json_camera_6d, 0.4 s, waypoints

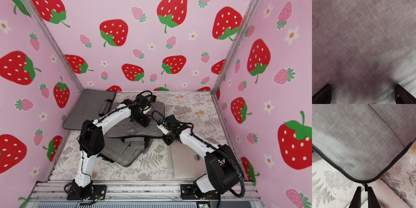R 65 218 866, -26 36 90, 74 -52 42, 13. L -94 121 930, 16 45 88, 82 43 -38, 89. Camera 879, -2 -63 -78
{"right": {"position": [0.065, 0.218, 0.866], "rotation": [-0.618, -0.776, 0.127, 0.741, -0.520, 0.425], "gripper": 0.013}, "left": {"position": [-0.094, 0.121, 0.930], "rotation": [0.553, -0.777, 0.301, 0.817, 0.435, -0.378], "gripper": 0.089}}

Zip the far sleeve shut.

{"right": {"position": [0.056, 0.218, 0.867], "rotation": [-0.322, -0.918, 0.231, 0.940, -0.281, 0.195], "gripper": 0.008}, "left": {"position": [-0.098, 0.134, 0.935], "rotation": [0.561, -0.755, 0.341, 0.817, 0.438, -0.375], "gripper": 0.090}}
